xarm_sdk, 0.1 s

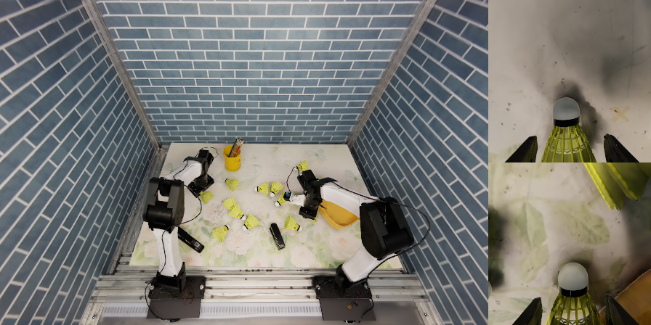R 294 -229 43, 12 -8 -99, 90 -41 14, 53. L 401 265 50, 14 14 -98, 75 -67 1, 58. Camera -122 62 883, 64 0 -77, 0 -100 0
right.set_servo_cartesian([293.9, -228.6, 43.0, 172.0, 1.1, 65.4])
right.set_gripper_position(490)
left.set_servo_cartesian([401.2, 264.9, 50.4, 179.3, -11.7, 48.4])
left.set_gripper_position(540)

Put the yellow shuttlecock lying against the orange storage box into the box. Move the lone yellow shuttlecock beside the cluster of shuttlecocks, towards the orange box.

right.set_servo_cartesian([299.0, -228.6, 22.3, 170.9, 0.2, 65.8])
right.set_gripper_position(487)
left.set_servo_cartesian([401.0, 272.4, 14.8, 180.4, -11.3, 49.7])
left.set_gripper_position(536)
